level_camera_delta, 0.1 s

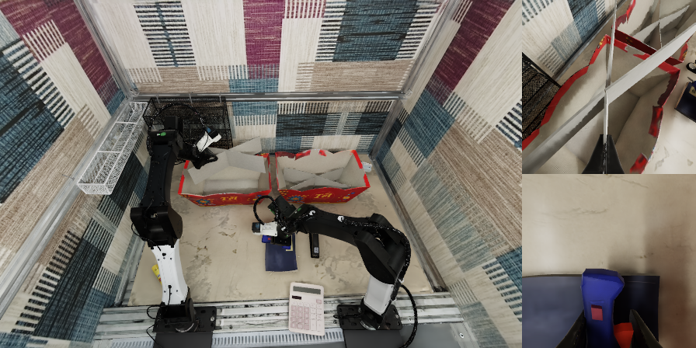R 42 847 373, -35 93 11, 5 -10 99, 39. L -187 623 596, 61 69 39, 55 -1 -84, 2. Camera 903, -1 77 64, 100 1 0

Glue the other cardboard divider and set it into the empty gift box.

R505518484491501498461 L492514504501506507498
